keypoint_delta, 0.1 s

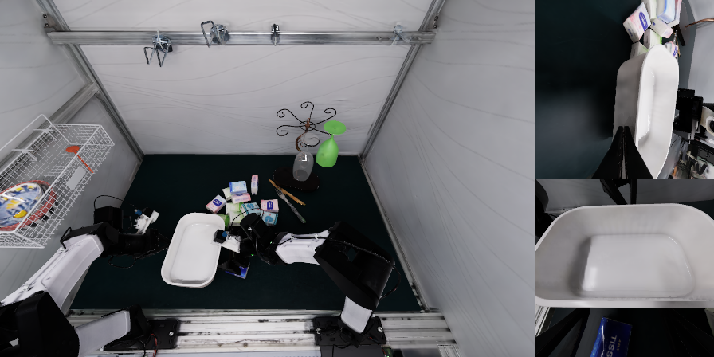R -147 716 267, -84 55 1, 4 5 100, 89. L -327 683 286, 58 75 33, 78 -63 5, 0. Camera 793, 0 77 64, 100 0 0

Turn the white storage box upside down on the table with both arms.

R503482503485469497480467497 L513494495523483486526487485
